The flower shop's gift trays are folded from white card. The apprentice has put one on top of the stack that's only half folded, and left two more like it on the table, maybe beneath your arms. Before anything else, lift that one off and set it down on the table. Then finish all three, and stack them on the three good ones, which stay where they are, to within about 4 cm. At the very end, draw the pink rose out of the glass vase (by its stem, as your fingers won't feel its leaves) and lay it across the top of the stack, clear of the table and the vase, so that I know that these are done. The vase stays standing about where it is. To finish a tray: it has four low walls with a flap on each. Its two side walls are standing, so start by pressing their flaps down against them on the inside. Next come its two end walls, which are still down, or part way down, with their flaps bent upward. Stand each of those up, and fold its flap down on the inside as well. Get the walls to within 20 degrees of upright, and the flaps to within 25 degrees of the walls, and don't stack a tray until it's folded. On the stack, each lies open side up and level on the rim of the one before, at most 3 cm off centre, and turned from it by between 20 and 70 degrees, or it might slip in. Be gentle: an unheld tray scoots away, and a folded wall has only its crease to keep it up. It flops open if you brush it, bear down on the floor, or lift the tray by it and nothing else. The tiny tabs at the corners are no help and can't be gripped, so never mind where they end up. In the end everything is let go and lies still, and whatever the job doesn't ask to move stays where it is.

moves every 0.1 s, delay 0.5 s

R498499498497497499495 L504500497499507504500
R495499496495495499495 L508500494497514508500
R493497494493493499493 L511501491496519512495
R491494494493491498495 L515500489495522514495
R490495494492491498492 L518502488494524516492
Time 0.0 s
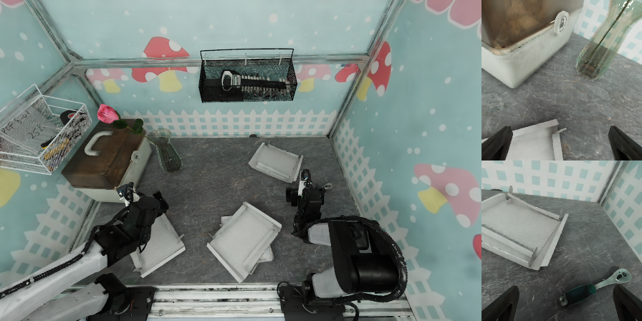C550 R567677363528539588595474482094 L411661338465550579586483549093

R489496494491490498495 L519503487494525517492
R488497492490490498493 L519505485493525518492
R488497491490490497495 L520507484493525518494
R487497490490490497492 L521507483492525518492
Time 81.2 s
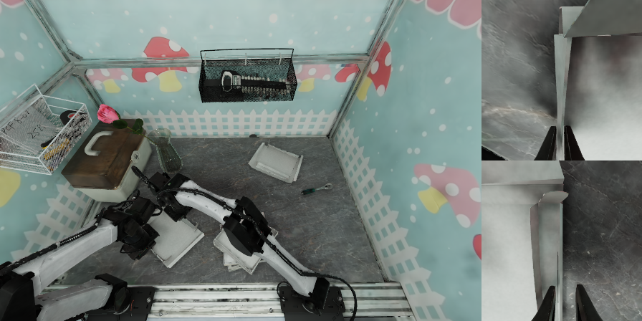C550 R442690340491598516559492580020 L413693303498600494560506579006

R501502496
R501501497
R502501498
hold
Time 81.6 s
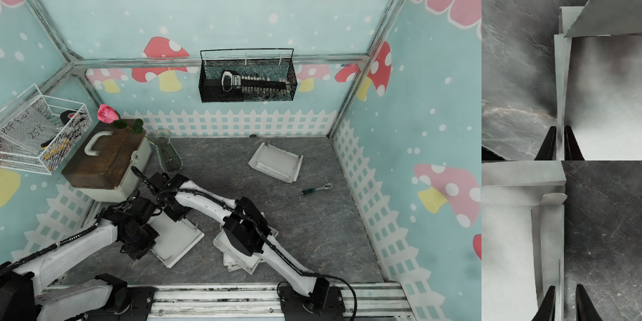C550 R442690340490598516559492580020 L413693303498600494560506579006

R502499500
R501497501
R500497501
R500497501
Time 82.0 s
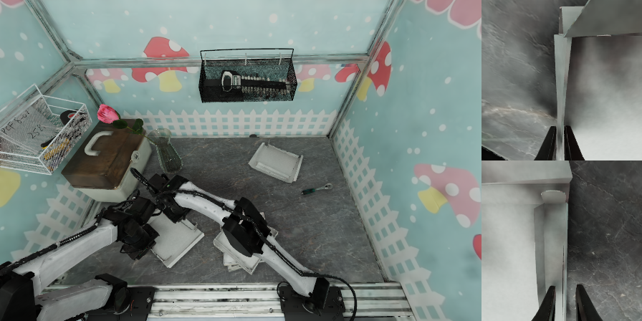C550 R442691338491598516559492580020 L413693303498600494560506579006

R500497501
R500497501
R500497501
R500497501
R500497501
R500497501
R500497501
R499497501
R499497501
R499497501
R499498501
R499498501
R498501500
R497504499
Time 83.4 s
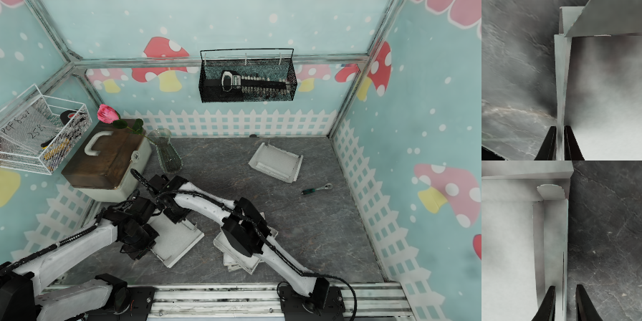C550 R442692338492598516559492580020 L413693303498600494560506579006

R498508498
R498512498
R499515498
R499514497
R500512497
R500511497
R500509497
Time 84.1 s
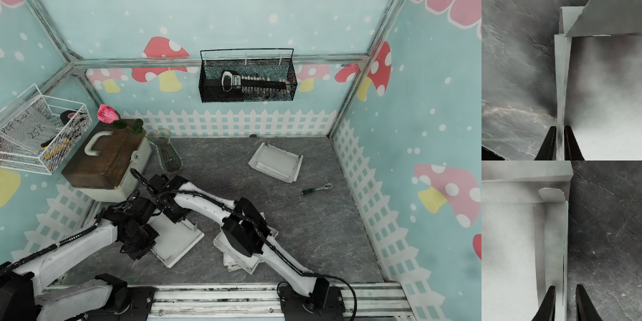C550 R442692339491598516559492580019 L413693303498600494560506579006

R500507497
R500506497499499500495
R500506497499499499495
R501506497499499499492
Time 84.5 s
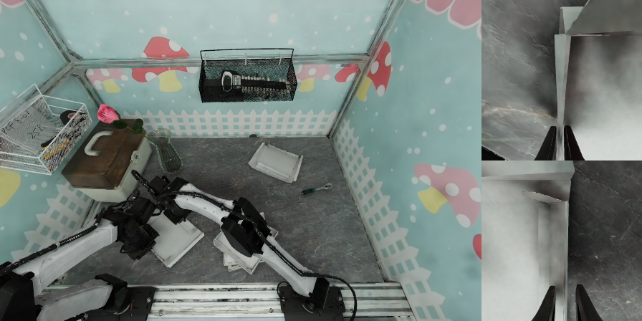C550 R441694339491598516559492580019 L413693303498600494560506579006

R501505497499499499493
R501505497499499499494
R501504497499500499495
R501504497499500499495
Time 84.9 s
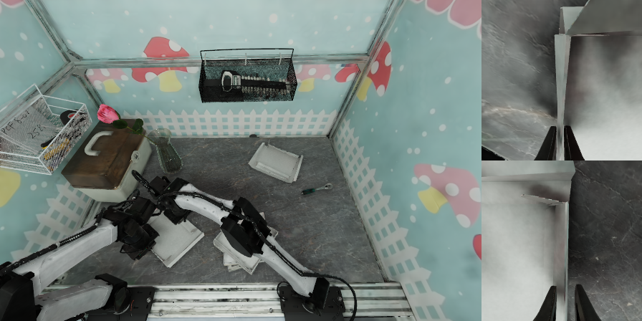C550 R441694339491598517559492580015 L413693303498600494560506579006

R501504497499500499495
R501504497
R501504497
R501504497
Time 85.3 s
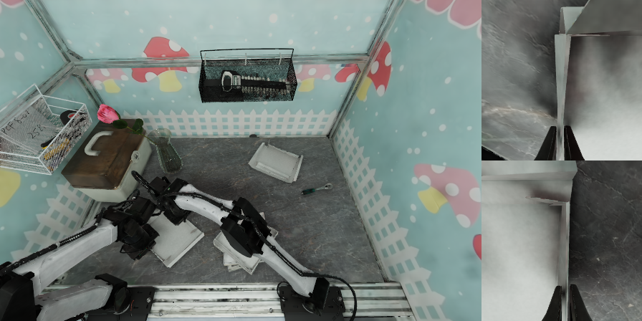C550 R441695339491598517559491580005 L413693303498600494560506579006

R501501497499499499506 L501500502
R501498497 L502500502
R500498497499500499532 L502500502501500499526
R499498498499500500532 L502500502501500499526
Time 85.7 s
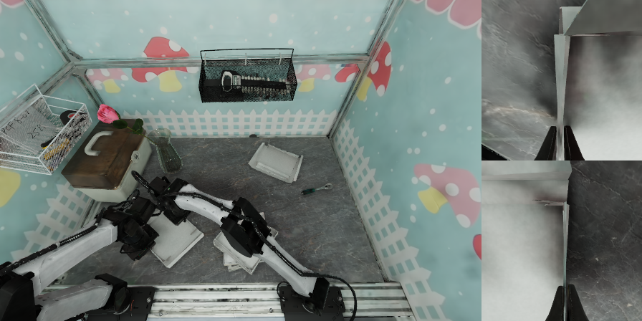C550 R441695339491598517559491580003 L413693303497600493560507579006

R499498499499500500520 L501500501501500499517
R498497501
R498497503
R497497504 L499501498
R496484503 L500488499
R496472502 L500475500
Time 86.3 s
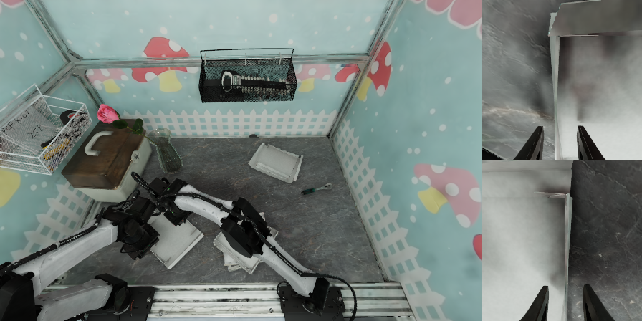C550 R442695337492598516559492581034 L414693304498600495560505580032

R504471503502493501500 L494470497501508501500
R515477502502485499500 L486473492501516502500
R526486500502478497500 L478483486500523503496
R526479502503474500500 L473488487500527504500
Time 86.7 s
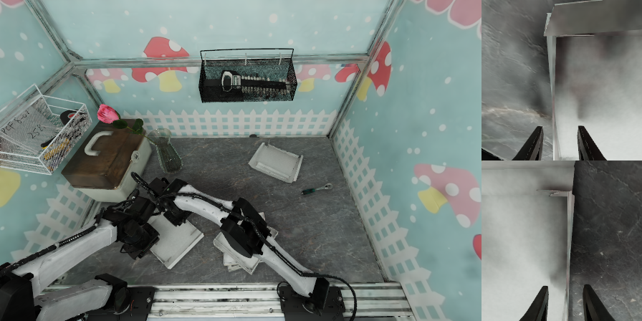C550 R442693337492598516559492581034 L414692304499600495560505580032

R524474503505473503500 L473492495501530504495
R520475501506472506500 L474495500502532504500
R518481494506471506500 L475498506503533504500
R517486490506470506500 L477499512504534503500
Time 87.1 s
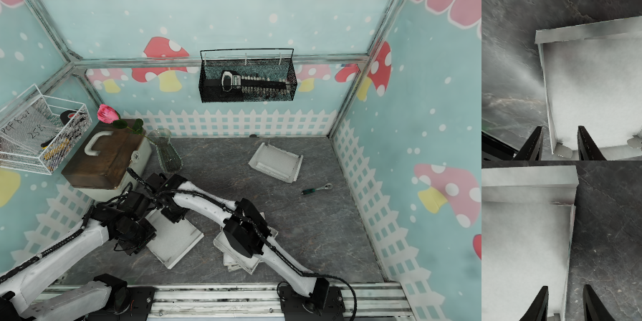C550 R443689337492599515550491586034 L412683306500600501568499574031

R513488485506470506500 L480499520505535502500
R512488482506470506500 L483499527506535502500
R508488478506471506500 L487499534508535502495
R505488475506471506500 L489498538509535501495
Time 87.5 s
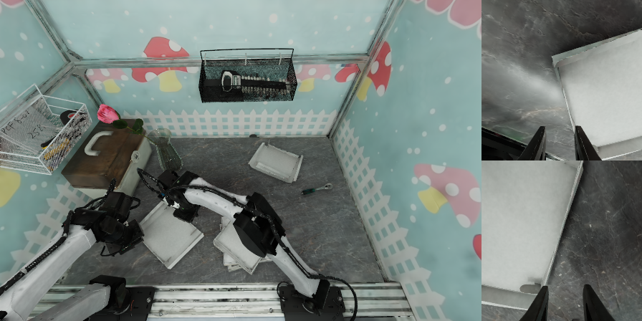C550 R454685335489599513524490596034 L402681306498600505585499553026

R500489470506470506500 L493497540509534501494
R497490468505470506500 L496497542509533501500
R494490469505471506500 L501497541510532501500
R492491470505471505500 L503498540510531500500
